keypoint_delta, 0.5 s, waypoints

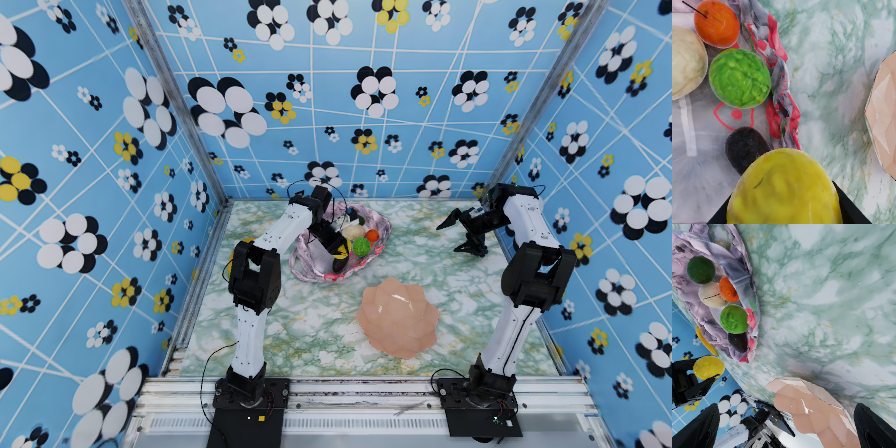R 361 714 530, -62 78 11, 65 59 -48, 91. L 14 755 522, 53 85 0, 45 -28 -84, 54. Camera 888, 0 77 64, 100 1 0

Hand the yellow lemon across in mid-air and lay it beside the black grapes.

R437496471481398531408454521 L528493492561414560608400490
